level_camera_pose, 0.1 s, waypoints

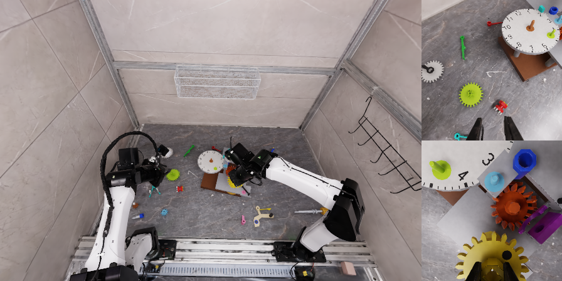R 133 692 377, -16 94 29, 85 -2 52, 22. L -171 627 377, 47 67 58, 77 1 -63, 21. Camera 849, 2 76 65, 100 -3 0
R533673344484594529585498552022 L457657344547567558577501437021

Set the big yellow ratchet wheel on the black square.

R533675345482594529584499554010 L457657344547567558578501437021
